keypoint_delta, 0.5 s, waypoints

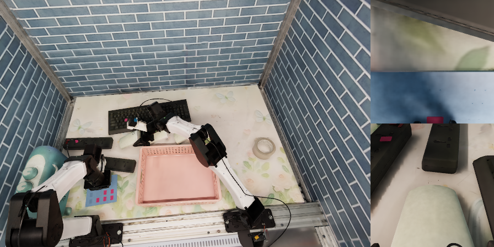R -257 856 510, -85 51 -16, -19 1 98, 87. L -369 889 278, 0 100 -1, 99 0 17, 23. Camera 904, -1 82 57, 100 1 0

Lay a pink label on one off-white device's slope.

R500500500501500496499500505 L500502500485499495517499500
